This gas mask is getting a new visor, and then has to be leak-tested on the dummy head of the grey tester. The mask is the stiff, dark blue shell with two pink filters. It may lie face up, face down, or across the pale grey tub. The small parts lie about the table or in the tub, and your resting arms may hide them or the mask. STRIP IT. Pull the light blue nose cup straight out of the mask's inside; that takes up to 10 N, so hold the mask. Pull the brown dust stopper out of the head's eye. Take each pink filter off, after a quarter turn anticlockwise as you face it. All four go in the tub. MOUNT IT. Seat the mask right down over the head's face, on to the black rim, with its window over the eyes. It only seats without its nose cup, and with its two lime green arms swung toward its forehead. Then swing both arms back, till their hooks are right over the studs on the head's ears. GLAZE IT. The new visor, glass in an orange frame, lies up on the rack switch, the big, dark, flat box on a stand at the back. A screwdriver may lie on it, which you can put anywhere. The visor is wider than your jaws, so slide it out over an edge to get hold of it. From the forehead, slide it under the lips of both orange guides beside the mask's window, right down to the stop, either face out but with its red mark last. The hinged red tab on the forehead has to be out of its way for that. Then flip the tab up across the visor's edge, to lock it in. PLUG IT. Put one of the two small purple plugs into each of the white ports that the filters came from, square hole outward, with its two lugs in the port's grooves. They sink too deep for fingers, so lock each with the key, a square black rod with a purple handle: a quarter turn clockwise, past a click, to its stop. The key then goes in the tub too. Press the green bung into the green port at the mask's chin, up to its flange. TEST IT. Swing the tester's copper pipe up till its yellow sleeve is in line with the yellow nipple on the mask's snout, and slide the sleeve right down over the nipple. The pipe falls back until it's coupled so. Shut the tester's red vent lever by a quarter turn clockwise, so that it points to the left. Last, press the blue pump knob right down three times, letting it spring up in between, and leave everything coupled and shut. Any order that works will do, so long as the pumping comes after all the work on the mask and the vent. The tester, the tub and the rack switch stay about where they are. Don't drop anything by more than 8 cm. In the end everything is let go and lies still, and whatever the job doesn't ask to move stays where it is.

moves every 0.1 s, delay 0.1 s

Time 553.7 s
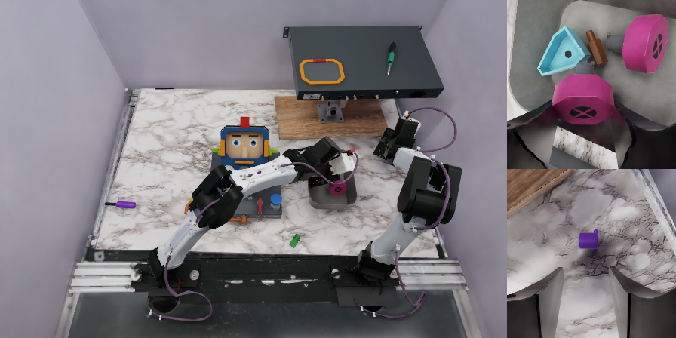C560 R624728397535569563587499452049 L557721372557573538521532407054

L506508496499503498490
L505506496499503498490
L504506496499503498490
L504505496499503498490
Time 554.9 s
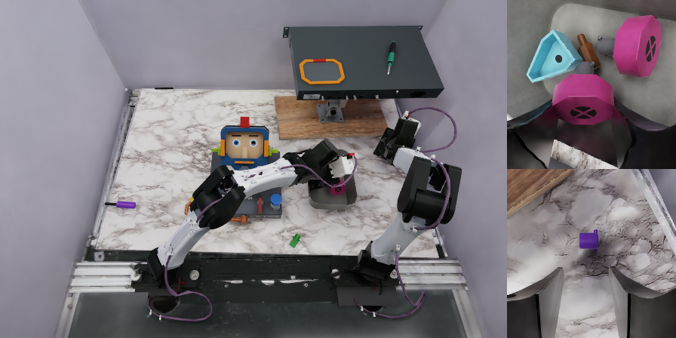C560 R624728397535569563587499452049 L558724371559572536519531407054

L499500500500500500514
L499500500500500500514
L500499500500500500512
hold
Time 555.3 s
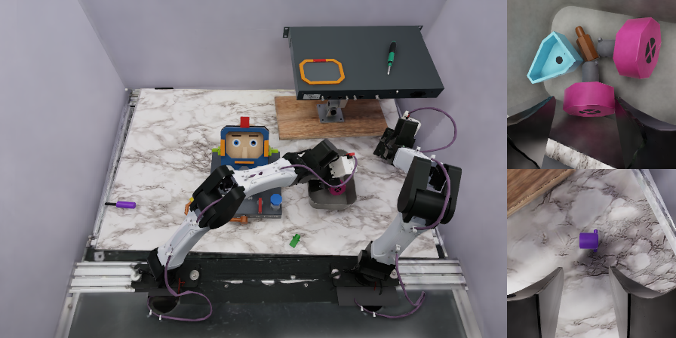C560 R624728397535569563587499452049 L558723371560572536519531407066

L498489500
L498477500
L498466500
L499455500
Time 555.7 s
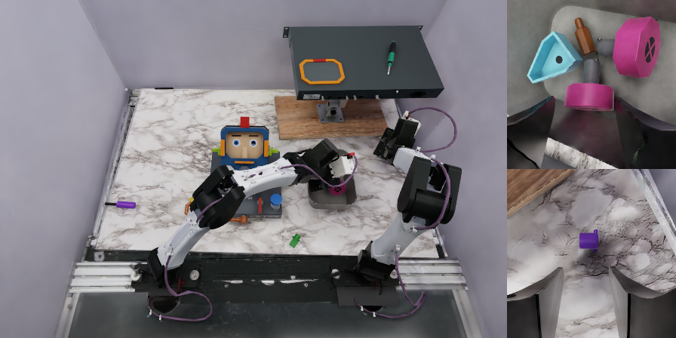C560 R624728397535569563587499452049 L558722371559572536519531407066

L498451500
L495453498
L493466497
L492480496498499503500
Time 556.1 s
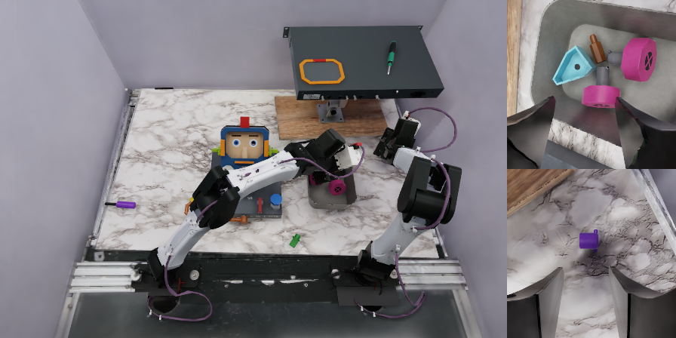C560 R624728397535569563587499452049 L560710372561570537519532407066

L491493496497499503500
L492496496497499503500
L494494498
L496493498
